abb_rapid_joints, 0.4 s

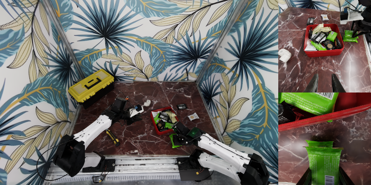R joints 39 53 29 -54 7 35, 133 -218 47, 20 3 -98, 7 -100 -2, 41. L joints -29 77 51 -21 41 35, 251 42 173, 12 -83 -55, -99 -16 2, 22. Camera -109 70 895, 62 -3 -78, -2 -100 2
T_ROB_R: MoveAbsJ [39.4,53.0,29.0,-54.3,6.8,35.5], vmax, fine, tool0;
T_ROB_R: g_MoveTo 40.8;
T_ROB_L: MoveAbsJ [-28.7,77.0,51.2,-20.6,41.2,35.2], vmax, fine, tool0;
T_ROB_L: g_MoveTo 21.9;

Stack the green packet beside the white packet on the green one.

T_ROB_R: MoveAbsJ [39.1,53.8,29.2,-53.6,4.9,34.3], vmax, fine, tool0;
T_ROB_R: g_MoveTo 39.0;
T_ROB_L: g_MoveTo 22.3;
